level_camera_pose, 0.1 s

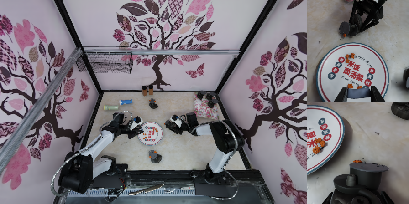R 153 864 464, -73 57 37, 46 1 89, 55. L -78 769 383, 81 53 25, 33 -6 -94, 29. Camera 903, 1 78 63, 100 -1 0
R538716366427557537546501589055 L481692346581553525533494406029

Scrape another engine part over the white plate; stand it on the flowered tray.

R538718366427557537546501589014 L481692346581554525533494406000
